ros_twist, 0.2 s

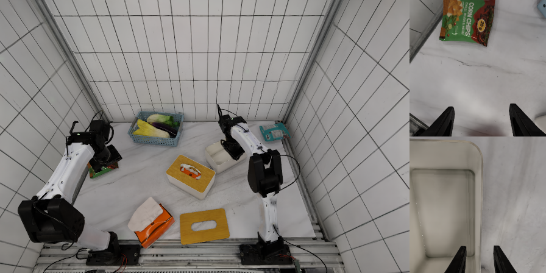R 412 -214 101, 6 -19 -98, -85 -52 5, 33. L 314 356 191, 25 22 -94, 64 -77 -1, 60. Camera -131 -63 885, 65 0 -76, 0 -100 0

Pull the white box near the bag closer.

right_twist: {linear: {x: -0.001, y: -0.001, z: -0.028}, angular: {x: -0.01, y: 0.02, z: 0.00}}
right_gripper: {position: 0.034}
left_twist: {linear: {x: -0.002, y: 0.000, z: 0.000}, angular: {x: 0.00, y: 0.00, z: 0.00}}
left_gripper: {position: 0.060}
